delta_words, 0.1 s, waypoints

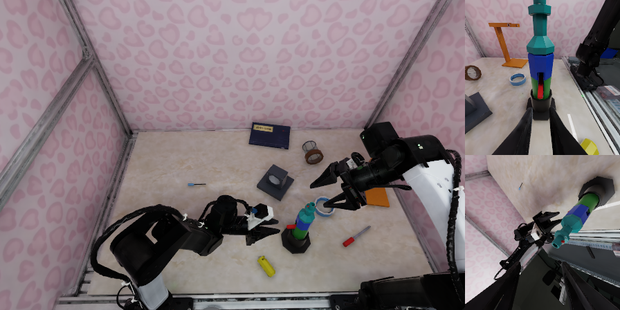R 227 564 327, -73 68 -1, 59 63 -51, 62. L 128 746 318, 98 20 4, 4 -1 -100, 27. Camera 871, 0 78 63, 100 0 0

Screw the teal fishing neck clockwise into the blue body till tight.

R left 1 up 4 away 7 tipaway 24 ccw 22 tipright 6 open 1 L right 0 tipaway 0 close 1
